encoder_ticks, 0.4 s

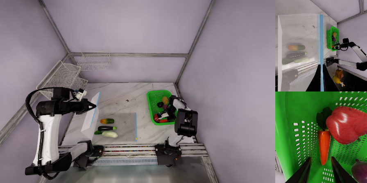R joints -12 95 60 -66 -4 -113, 232 -335 69, -18 9 -98, 97 20 -16, 49. L joints 6 64 91 -89 40 -15, 205 219 351, 41 -60 -68, 2 -75 67, 3. Camera -122 -47 911, 63 -3 -78, -2 -100 2
1911,3125,2735,1294,2006,765,49,2117,2777,3080,1036,2504,1879,3

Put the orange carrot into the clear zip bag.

1919,3148,2697,1375,1987,786,48,2114,2771,3080,1036,2504,1879,0
